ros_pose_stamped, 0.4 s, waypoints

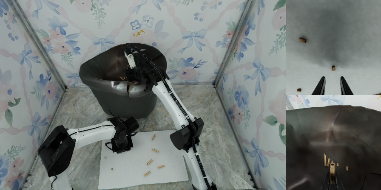R 517 17 352, 74 47 -48, 53 -85 0, 6. L 227 66 37, -1 1 -100, 27 -96 -1, 25. Camera -115 -73 876, 66 3 -75, 0 -100 -4
right_pose: {position: {x: 0.5172, y: 0.0165, z: 0.3517}, orientation: {x: -0.826, y: -0.237, z: -0.490, w: 0.143}}
right_gripper: {position: 0.0064}
left_pose: {position: {x: 0.2274, y: 0.0658, z: 0.0372}, orientation: {x: -0.990, y: -0.139, z: 0.002, w: 0.003}}
left_gripper: {position: 0.0249}

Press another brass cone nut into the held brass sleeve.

right_pose: {position: {x: 0.5188, y: 0.0205, z: 0.3278}, orientation: {x: -0.840, y: -0.243, z: -0.467, w: 0.133}}
right_gripper: {position: 0.0000}
left_gripper: {position: 0.0248}
